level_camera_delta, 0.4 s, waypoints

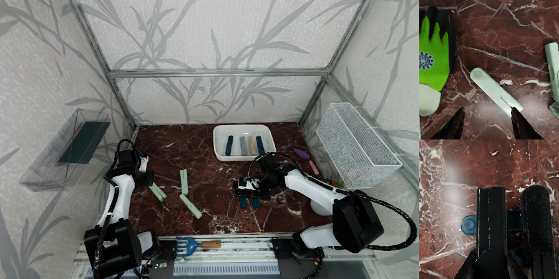R 193 807 338, -43 90 1, 10 3 99, 30. L -303 758 390, 0 91 41, 100 0 0, 54. Camera 882, -1 77 64, 100 1 0

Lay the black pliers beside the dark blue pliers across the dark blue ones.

R498502492503489508497 L500500500500500500501
